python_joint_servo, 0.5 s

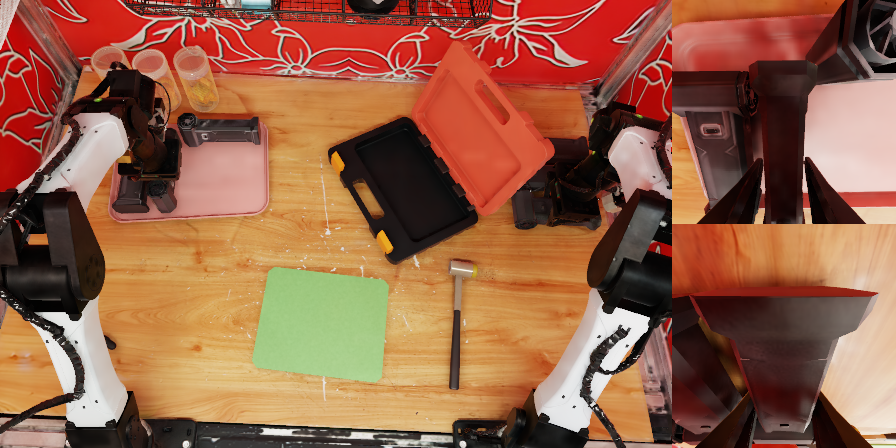R joints -18 130 105 -68 -6 73, 407 -425 24, -1 12 -99, -100 4 2, 50. L joints 0 126 101 -54 -1 -1, 469 310 41, 20 1 -98, 3 -100 -1, 46. Camera -2 -4 852, 41 -1 -91, 0 -100 2
right.servo_j([-0.316, 2.271, 1.830, -1.180, -0.110, 1.281])
right.gripper.move(0.050)
left.servo_j([0.008, 2.196, 1.761, -0.940, -0.019, -0.013])
left.gripper.move(0.046)

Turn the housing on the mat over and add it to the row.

right.servo_j([-0.316, 2.271, 1.829, -1.179, -0.111, 1.281])
right.gripper.move(0.064)
left.servo_j([0.008, 2.206, 1.758, -0.931, -0.017, -0.013])
left.gripper.move(0.002)
